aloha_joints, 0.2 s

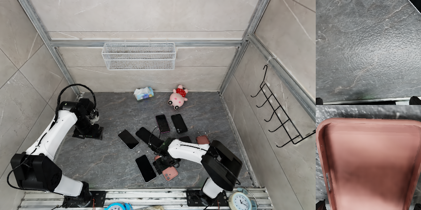R joints 52 92 50 -49 0 20, 155 -109 20, -1 -1 -100, 52 -86 0, 86. L joints -5 87 81 -84 0 0, 256 285 170, -2 1 -100, -9 -100 -1, 91. Camera -117 -57 888, 64 -1 -77, -1 -100 0
[-0.089, 1.517, 1.413, -1.474, -0.001, 0.006, 1.00, 0.912, 1.614, 0.877, -0.854, 0.004, 0.357, 0.94]

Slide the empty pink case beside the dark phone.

[-0.089, 1.517, 1.413, -1.474, -0.001, 0.006, 1.00, 0.907, 1.598, 0.894, -0.885, 0.004, 0.353, 0.95]
